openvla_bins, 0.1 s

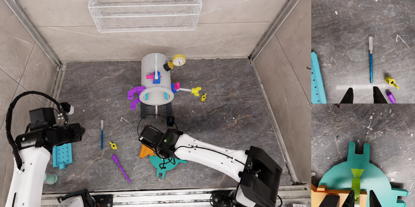R 56 182 772, 9 19 98, 99 11 -11, 20. L -311 114 720, 14 4 99, 98 -17 -13, 24. Camera 838, 0 -45 -89

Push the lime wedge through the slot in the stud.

129 127 127 128 128 125 56 132 131 133 125 127 129 66
